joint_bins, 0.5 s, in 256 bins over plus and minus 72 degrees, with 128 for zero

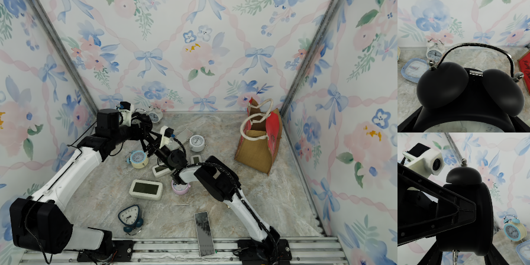R joints 50 142 87 82 -2 32, 405 181 222, 55 70 45, 82 -35 -46, 48. L joints -10 81 69 -20 12 -9, 424 196 253, 77 -35 -53, -26 -94 24, 84. Camera -115 -43 877, 63 -1 -78, -1 -100 1

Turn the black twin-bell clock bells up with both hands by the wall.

121 139 156 115 108 113 116 136 131 114 169 135 121 189
